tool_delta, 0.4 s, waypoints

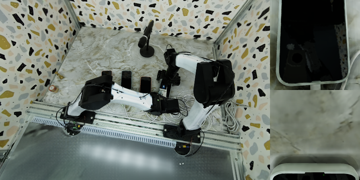R 210 686 375, 0 100 -1, 95 -1 -30, 90. L 167 684 241, 33 80 49, 93 -20 -30, 24. Camera 701, 0 91 42, 100 0 0

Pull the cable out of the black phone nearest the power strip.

R500500500500500500474 L500500500500500500476
